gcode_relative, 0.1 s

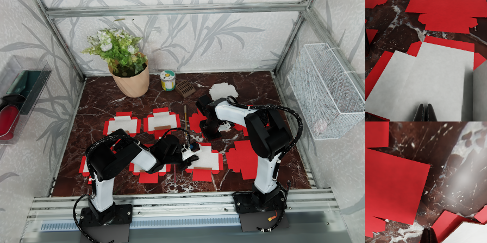R 300 -135 32, 0 9 -100, -97 -25 -3, 0. L 211 -72 16, 13 -83 -54, -99 -15 0, 2. Camera -154 3 903, 54 -3 -84, -8 -100 -2

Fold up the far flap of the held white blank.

T1 G91 G1 X-1.7 Y0.8 Z-0.3 A0.1 B-0.4 C-0.1 S0.0
T2 G91 G1 X0.0 Y0.0 Z0.0 A0.0 B0.0 C0.0 S2.2
